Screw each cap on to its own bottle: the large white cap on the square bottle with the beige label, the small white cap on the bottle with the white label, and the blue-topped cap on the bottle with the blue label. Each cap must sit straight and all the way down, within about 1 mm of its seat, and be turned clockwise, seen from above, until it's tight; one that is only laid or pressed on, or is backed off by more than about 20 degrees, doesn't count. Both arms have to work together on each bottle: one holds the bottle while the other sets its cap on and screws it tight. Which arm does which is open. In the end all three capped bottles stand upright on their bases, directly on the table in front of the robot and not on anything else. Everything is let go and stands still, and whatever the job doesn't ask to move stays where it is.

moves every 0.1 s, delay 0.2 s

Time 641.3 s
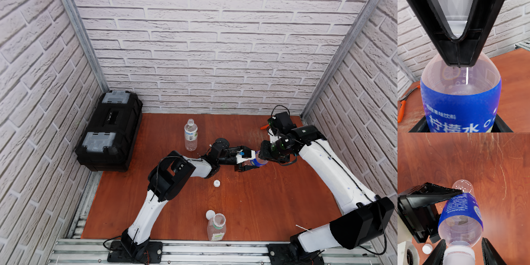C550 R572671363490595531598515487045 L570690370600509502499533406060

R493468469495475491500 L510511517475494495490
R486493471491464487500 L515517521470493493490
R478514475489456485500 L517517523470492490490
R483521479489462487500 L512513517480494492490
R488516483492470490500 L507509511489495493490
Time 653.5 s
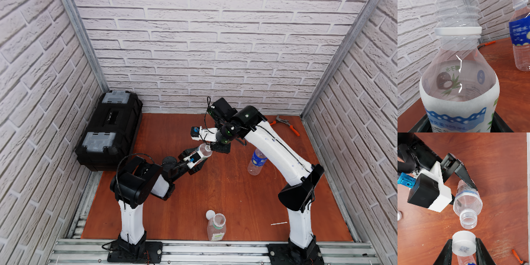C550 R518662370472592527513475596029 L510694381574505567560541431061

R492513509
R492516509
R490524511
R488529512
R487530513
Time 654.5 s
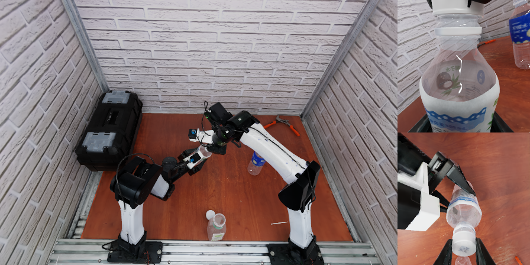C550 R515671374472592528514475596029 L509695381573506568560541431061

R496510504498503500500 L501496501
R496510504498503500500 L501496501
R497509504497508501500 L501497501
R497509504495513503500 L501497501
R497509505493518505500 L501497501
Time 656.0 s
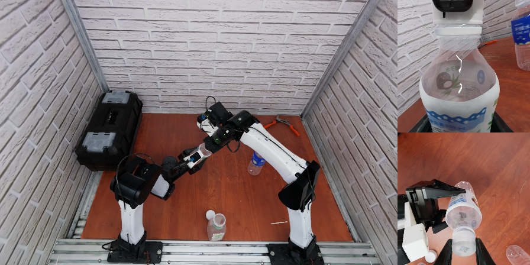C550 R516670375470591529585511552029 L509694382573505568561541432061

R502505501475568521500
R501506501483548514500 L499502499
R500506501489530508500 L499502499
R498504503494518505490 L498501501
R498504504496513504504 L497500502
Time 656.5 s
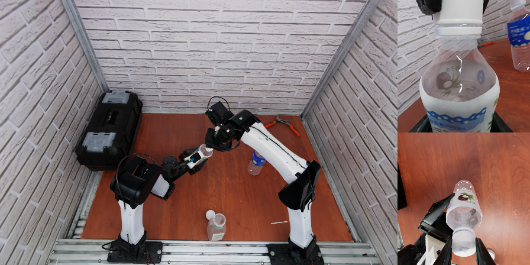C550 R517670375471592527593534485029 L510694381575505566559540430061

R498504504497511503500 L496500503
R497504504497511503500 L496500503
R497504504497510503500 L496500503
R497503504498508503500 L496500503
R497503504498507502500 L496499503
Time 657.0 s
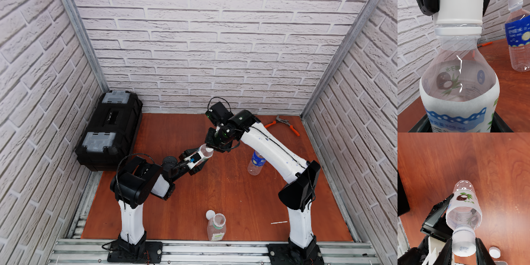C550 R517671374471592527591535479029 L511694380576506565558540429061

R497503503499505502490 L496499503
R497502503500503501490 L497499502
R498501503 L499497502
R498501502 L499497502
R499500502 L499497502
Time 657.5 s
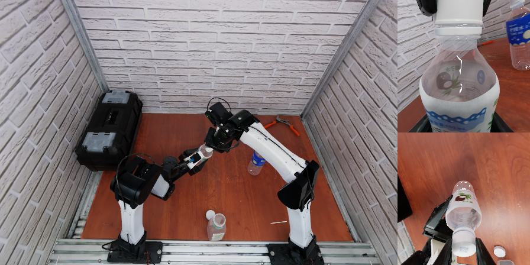C550 R517671375471592527590536474029 L510695381575506566559540430061

R499500502 L499497501
L499497501
R498500501500500501504 L500497501
L500497501
R499500500500500500490 L500497500
L501497499
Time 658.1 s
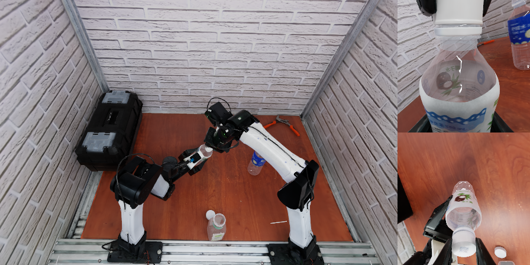C550 R516671375471592528589537472029 L509695381573506568560540431061

R502501498 L503498497
R502501499 L503498497500503499490
R502501498498504501517 L503498497500503499490
R502501498496510503517 L503498497
R503501497496508502513 L504500496499503500490
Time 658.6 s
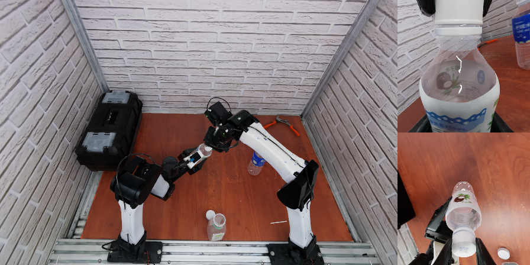C550 R516671376470591528587538469032 L509694382572505569562541433061

R505500495498502499500 L504511496494504502490
R508495493500497497500 L503516497492503503490
R509491492501494496500 L503518497492503503490
R513481489501492495500 L504517497493503503490
R515472485502492495500 L502514498494502502490
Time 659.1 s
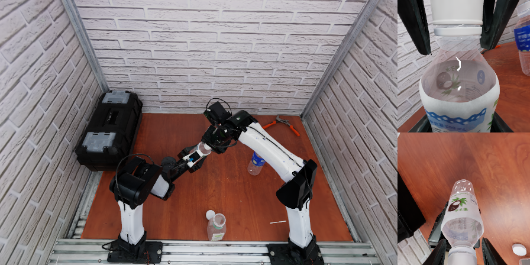C550 R514672377469591528579541456045 L509690382572500569562543435061

R520462476503488492500 L503508502495501501490
R523457468504484490500 L504504505496499499490
R523471453509468477500 L511501513484497485490
R522492437512452463500 L516496521472494470490
R520509435511449459500 L514505520471494470490
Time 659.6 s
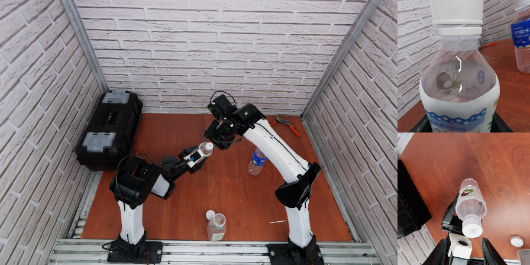C550 R517658373467589531581544461045 L511691382574503567561538431061

R523505446511453463500 L507520516472494476490
R527494468511464473500 L499528509480495486490
R528488481510472480500 L497524506488495492490
R527485487508478485500 L496514505496496495490
R524486488507481487500 L497508504499496497490
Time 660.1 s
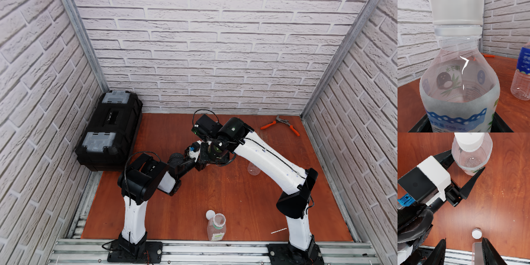C550 R515666356486595526599513503045 L516695387572504569569501428061

R521485488505484489500 L497505504501497498490
R520485488505486491500 L497504504501497498490
R520484490504488492500 L497504503501497498490
R519484490504489493500 L498505503500497498490
R518483490504489494500 L497504503500497499490
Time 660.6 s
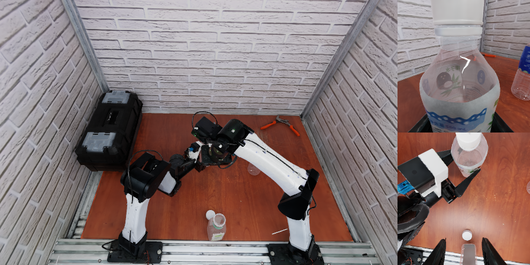C550 R517667355490596528599508510045 L516696387572503570570500428061

R516485491503490494500 L497504503
R512490493502491495500 L498504502
R507498497501493496500 L499503502
R501503500500495497500
R499503500500497498500
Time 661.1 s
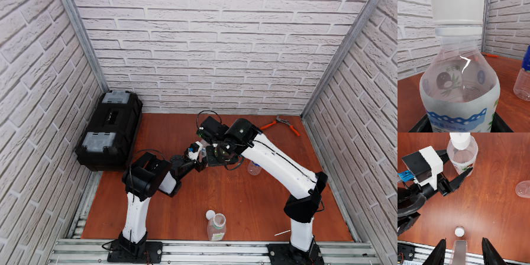C550 R522661353492595530598503518045 L515697388570503571571499430061

R498501501
R498502501
R497501501
R497501501
R498501501
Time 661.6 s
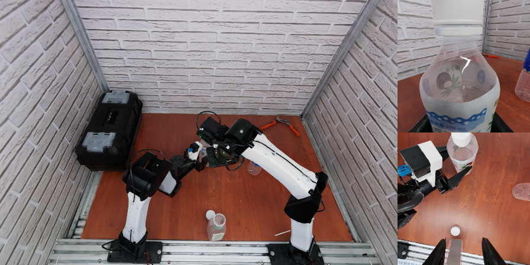C550 R522662352493595530598501521045 L515697388570502572572499430061

R498501501
R498501501
R498501501
R498501501 L500501499500501500533
R498501501 L500501499500501500533
R498501501 L500501499500500500522
R498501501
R498502501
hold
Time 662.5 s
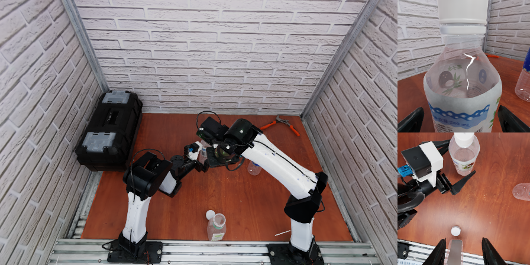C550 R522662353492595530598501521045 L515697388570503572572499430092

R498502494500496499507 L497499496499500501500
R496502487500493497507 L493497493498500502500
R494504473501484493519 L485495484495500504500
R494505462502476489516 L478491477493500506500
R495506452504469487527 L472484472493501508500
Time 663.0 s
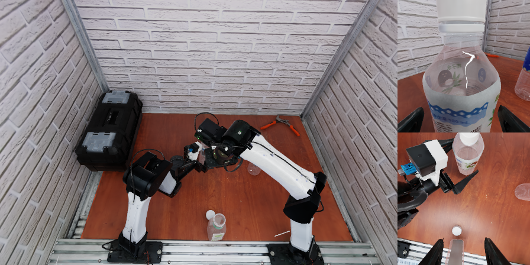C550 R519663350492595530597500526059 L514698386570505572572498430092

R496500449506466488519 L468485471492501509500
R498496444508459487516 L471495468489501511492
R497496441510453486507 L475505465485502511492
R498502436513444481500 L485516465481503511484
R499507433516437478500 L490523467479503510484
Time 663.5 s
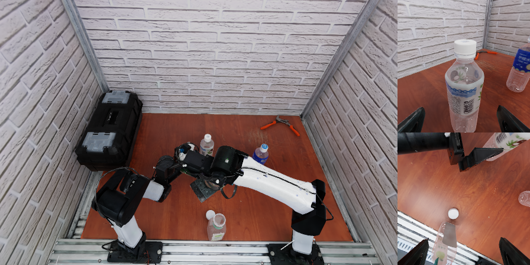C550 R513668326496595531573482566091 L503687376568513572573499431085

R504511442519434473500 L496529471478503508484
R508513453521433470500 L500531473478503507489
R512515470524435465500 L502528475479503506494
R515516479527437462500 L504522477482502505500
R517518486529439458500 L504514481484501504500
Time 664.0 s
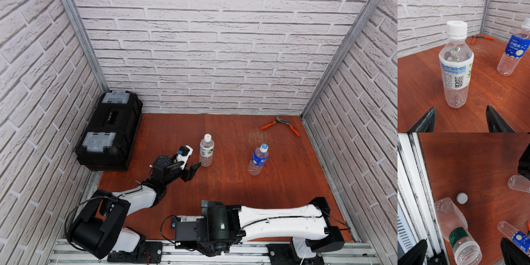C550 R512676299496589545490455589091 L502692368568533565571491431062

R519521489531440455500 L505509485486500503500
R520524493532443451500 L504505488488499503500
R520526495534445449500 L503504488488499503500
R518524498533452452500 L502503488489499503500
R517519500530459456500 L501502490491499502500
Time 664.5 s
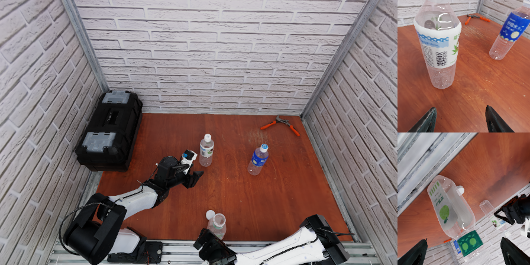C550 R518687290495571571415460533091 L505698361568547557570482431062

R513511503524469466500 L500501492493499502500
R511505505520477473500 L499500494495498502500
R508500506514485482500 L499496496497498501500
R507497507509491487500 L499494498
R506497507506495491500 L498492499
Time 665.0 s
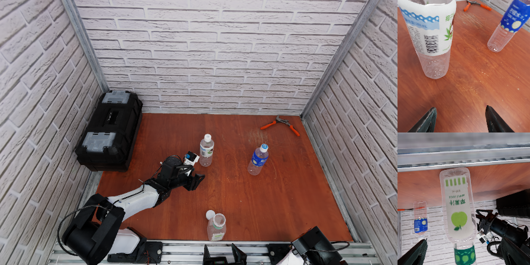C550 R522694287487553584401492490091 L506700358566554552571477433062

R507497507505497492500 L498491500
R508497507505498493500 L499491500
R509497507505498493500 L499492501
R508497507504499493500 L499496500
R507496505503499494500
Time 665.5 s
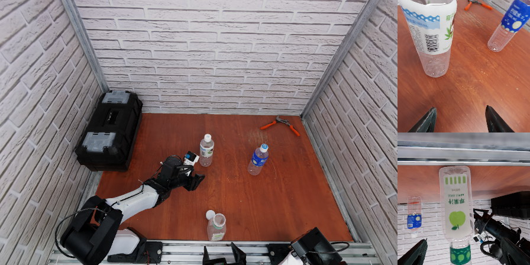C550 R522694288486551585401496486091 L505698358566554553572477434062

R505496504502500496500
R503498503
R502499502
hold
hold
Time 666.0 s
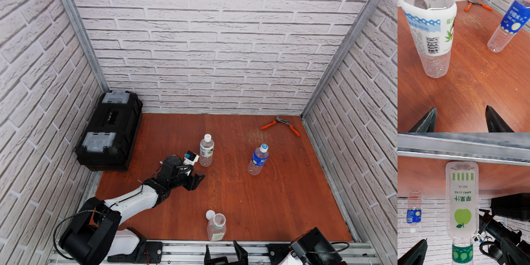C550 R524693289488550586401501485091 L505698358565554553572477434062

hold
hold
R499502508
R498504515
R496507525
R492506530498499504500
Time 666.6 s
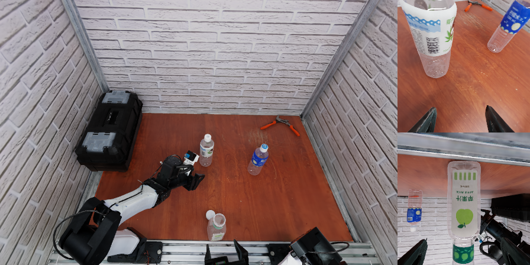C550 R525694291490549587401505486091 L505698358565554553572477434062

R488506531498498506500
R484506531498497506500
R482506524499496506500
R482504518499496506500
R483501508499496506500
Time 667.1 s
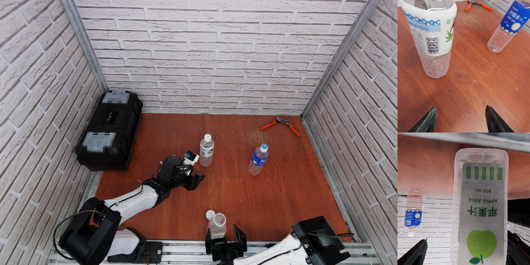C550 R526698306493549587401507489091 L505698358565554553572477434062

R484498501499497506500
R487496498499497506492
R490496498499498506492
R491495498499499506484
R492495499499499506484
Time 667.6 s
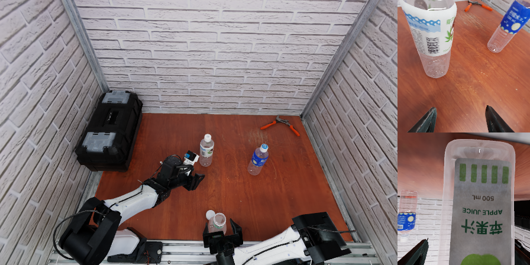C550 R524699308491550586401507486084 L505698358565554553572477434062

R493495499499500506484
R495497499500500504484
R497499499500500502484
R499500500500500501484
R499500500500500501484
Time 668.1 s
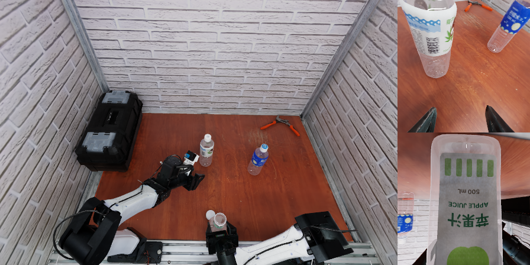C550 R522698308488550586401502485060 L505698358565554553572477434062

R499500500500500501492
R500500500500500500492
R500495499500500499492 L501503497497501501500
R500490499 L503505494494501503500
R506481504493510510490 L504510487488501507500
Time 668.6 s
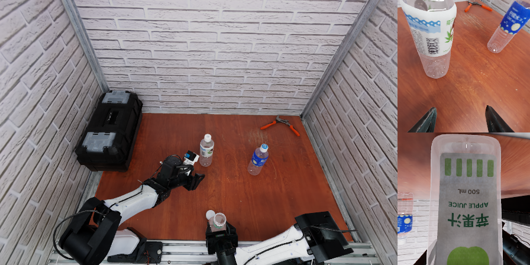C550 R522698308488550586401501485059 L505698358565554553572477434062

R512474509486520522490 L507513481484501510500
R522476510476535534490 L506514480482500512500
R529484509468545540490 L502518478480499514500
R534497502463553540490 L498522478479498516500
R536506495460558539490 L496525477479498517500
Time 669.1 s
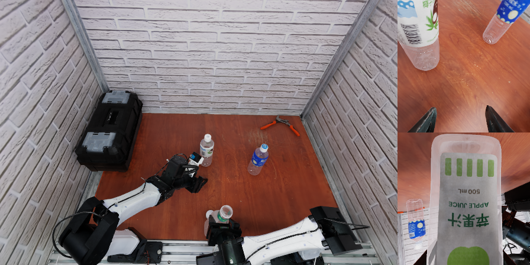C550 R525689312492560580405471512059 L509699352563565543571474435062

R536511489460563535490 L495525476480498518500
R534512485461566533490 L495523476481498518500
R531511482462570529490 L495521476482498518500
R529509480463572527490 L495519477483498518500
R525507478465575523490 L494519476484498518500
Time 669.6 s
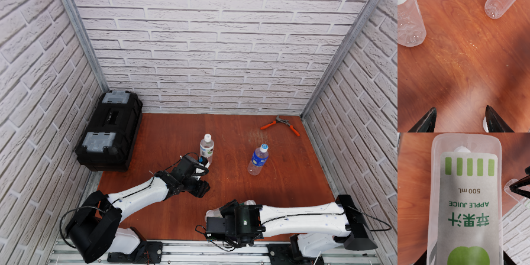C550 R539690315508588547462459583059 L511704345551581528575474439062

R522505477466576520490 L494518476484498519500
R518504477467577515490 L495517475485498519500
R515503477467577513490 L496516475486498520500
R512502478467578509490 L496515474487498520500
R510501478466577507490 L495515474488498520500
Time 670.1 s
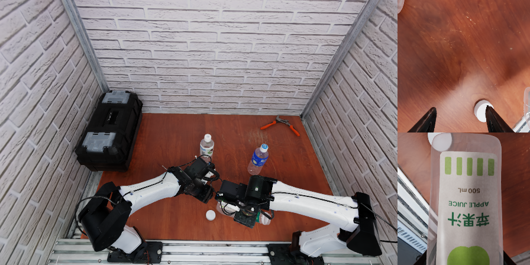C550 R550692314509600504556491582059 L513708337537592515578478442062

R508500479465577503490 L495514474489498521500
R506499479464577502490 L495514474490497521500
R504496480462575499490 L495513474491497522500
R502494481460574498490 L494513475492497522500
R499492483462566498490 L492511478494498521500
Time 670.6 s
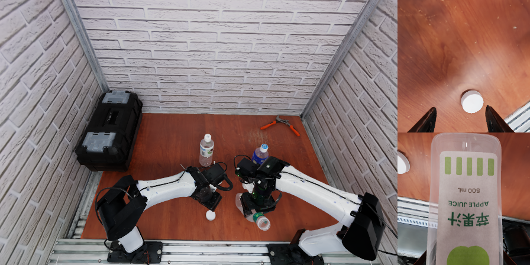C550 R557694313490595470600509498059 L518711328520598505581486443062

R497492484463558498490 L490510481495498519500
R494491485470544499490 L487508485496497517500
R493491487474534500490 L486507488497497515500
R492491488481522501490 L486506492497498513500
R492492489486514502490 L486505495498498511500
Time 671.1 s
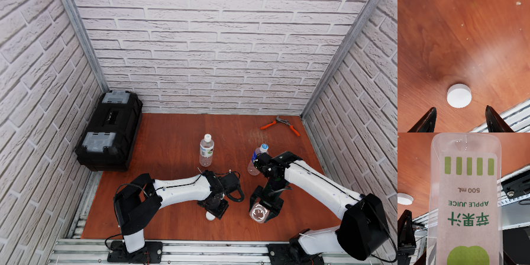C550 R560693312467583455575494434059 L520712322508600501582494443062

R493493490490508502490 L487505497498499509500
R494494490491505503490 L487505497498499509500
R495494491492504503490 L488505497498499508500
R495494491492504503490 L488505497498499508500
R496495492493503502490 L489504497498499507500
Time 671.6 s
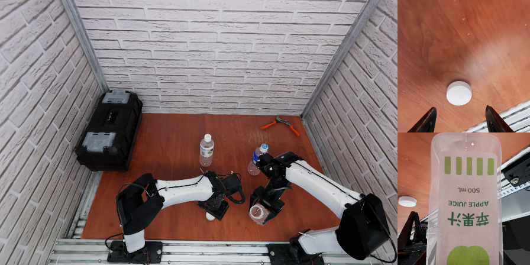C550 R559693311463580453569490428059 L520713321505600501583496444062

R497496494495502501490 L492502498499500506500
R498498497497501501490 L495501499500500503500
L498500499
hold
hold
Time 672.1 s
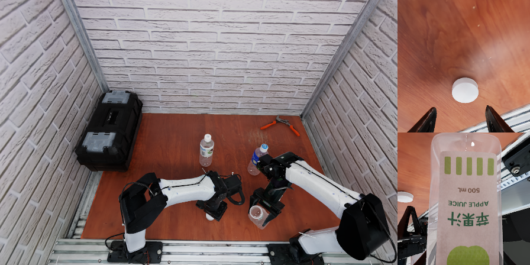C550 R558691309460576450567487427059 L517714321499600500583501444062

hold
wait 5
L502506500
L504511499
L505518499
L505525499
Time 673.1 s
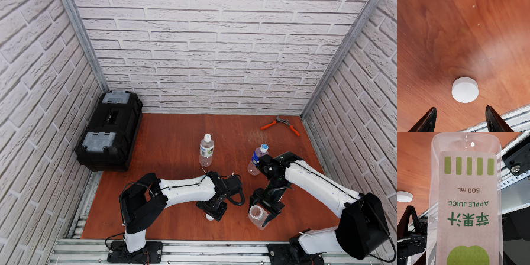C550 R558691309460576449567487427059 L517714321499600500583501444062

L503525500
L503521501
L504513502
L504507502
L502505501500500500492
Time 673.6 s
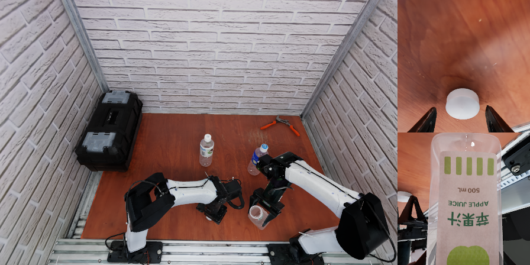C550 R558691309460576449567487427059 L518721320498600500583501444062

L500505500499500501492
L500505500499500501484
L500505500499500501484
L500503500499500500484
L501501501500500500484
